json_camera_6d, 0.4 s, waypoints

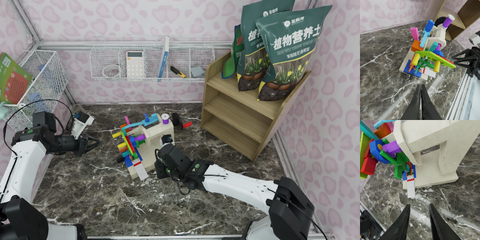R -73 169 796, -49 2 87, 87 -8 49, 37. L -309 86 779, 68 6 73, 69 28 -66, 0. Camera 879, -1 -64 -77
{"right": {"position": [-0.073, 0.169, 0.796], "rotation": [-0.080, -0.997, -0.018, 0.867, -0.079, 0.491], "gripper": 0.037}, "left": {"position": [-0.309, 0.086, 0.779], "rotation": [0.245, -0.958, -0.151, 0.694, 0.282, -0.662], "gripper": 0.000}}

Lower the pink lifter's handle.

{"right": {"position": [-0.028, 0.104, 0.803], "rotation": [0.267, -0.945, 0.188, 0.814, 0.325, 0.482], "gripper": 0.036}, "left": {"position": [-0.267, 0.011, 0.770], "rotation": [0.186, -0.953, 0.239, 0.835, 0.025, -0.549], "gripper": 0.000}}
